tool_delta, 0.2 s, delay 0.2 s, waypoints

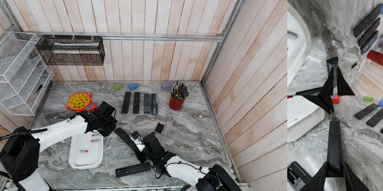R -9 820 329, -55 66 51, 69 0 73, 40. L -136 792 427, 29 89 35, 59 -46 66, 8. Camera 879, 3 77 64, 100 -3 0

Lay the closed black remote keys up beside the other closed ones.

R532518479509517531488 L502533475452504496560
